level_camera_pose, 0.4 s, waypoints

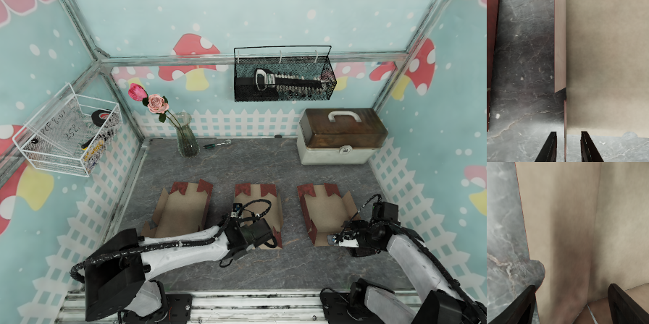R 374 763 256, -12 94 32, -5 -33 94, 69. L -30 732 246, -7 90 43, 100 9 -1, 21. Camera 797, 0 78 62, 100 0 0
R594691314488594532495467594069 L493683311493590543600509499021

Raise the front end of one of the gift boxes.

R594691314488594533495466594069 L493670311492590543600509500024
